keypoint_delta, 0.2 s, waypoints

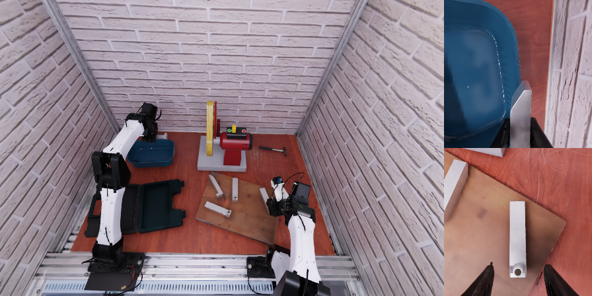R 256 782 358, -14 82 56, 97 1 24, 52. L -350 753 708, -18 87 46, 1 -46 89, 19. Camera 887, 3 76 65, 100 -3 0

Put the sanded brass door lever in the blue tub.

R500500500 L496518496494520464494498496
